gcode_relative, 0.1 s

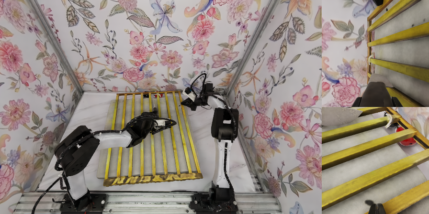R 557 -200 98, 31 81 -49, 93 -36 0, 0. L 411 -20 156, 87 -35 -34, -38 -5 -92, 33. Camera -126 -41 842, 66 -1 -75, 0 -100 1

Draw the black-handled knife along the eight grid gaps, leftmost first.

T2 G91 G1 X-10.0 Y-0.8 Z0.7 A0.2 B-0.1 C0.2 S0.0
